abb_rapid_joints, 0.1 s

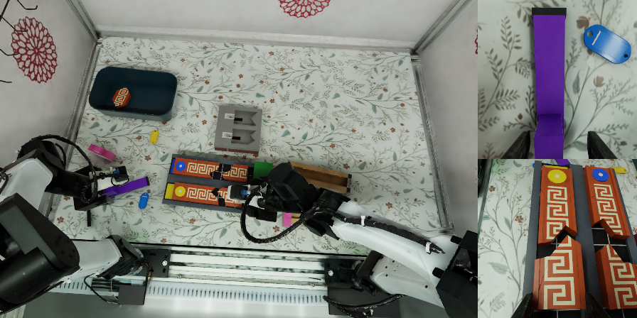R joints 53 83 37 -2 -20 -26, 170 19 87, 12 72 -68, 99 -7 10, 45. L joints 39 86 43 -52 12 107, 177 401 34, 7 -24 -97, -93 -37 3, 51. Camera 25 37 800, 34 0 -94, 5 -100 2
T_ROB_R: MoveAbsJ [52.7,83.5,37.2,-1.7,-20.3,-26.3], vmax, fine, tool0;
T_ROB_R: g_MoveTo 45.5;
T_ROB_L: MoveAbsJ [39.2,86.4,43.0,-52.5,12.5,107.2], vmax, fine, tool0;
T_ROB_L: g_MoveTo 51.4;

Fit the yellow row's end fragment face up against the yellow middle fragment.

T_ROB_R: MoveAbsJ [54.1,85.1,37.6,-1.4,-18.5,-25.3], vmax, fine, tool0;
T_ROB_R: g_MoveTo 30.4;
T_ROB_L: MoveAbsJ [39.2,86.7,43.2,-50.8,12.3,107.2], vmax, fine, tool0;
T_ROB_L: g_MoveTo 51.0;
